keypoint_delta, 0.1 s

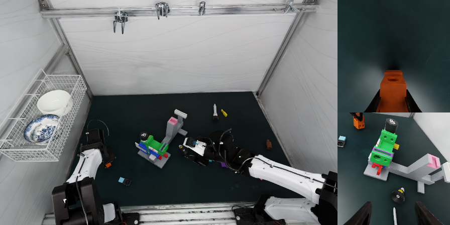R 91 709 381, -70 55 45, 35 -29 89, 61. L -319 812 380, -20 93 29, 84 1 54, 30. Camera 875, 0 77 64, 100 1 0

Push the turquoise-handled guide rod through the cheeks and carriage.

R525519518524524488513530484 L511464499483500494504498511
